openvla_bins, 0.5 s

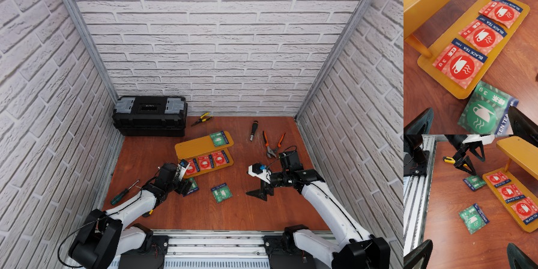R 202 203 787, -80 24 55, 19 -77 61, 89. L -92 214 921, 37 -4 93, 83 46 -32, 88. Camera 931, 0 -61 -79

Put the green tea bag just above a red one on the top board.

128 128 128 128 128 128 255 119 147 133 116 155 183 255
